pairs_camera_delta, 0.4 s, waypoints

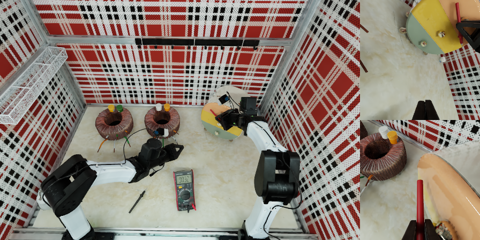R 186 -11 923, -51 -10 85, 79 -45 42, 8. L 4 126 861, 72 -22 65, 58 -32 -75, 0. Camera 887, 1 -66 -76

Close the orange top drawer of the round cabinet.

R: position x=-3 y=+4 z=-7 rotation rx=+0.1 ry=+0.4 rz=+0.1 grip=-8 | L: position x=-44 y=+46 z=-15 rotation rx=+1.2 ry=-7.0 rz=+11.1
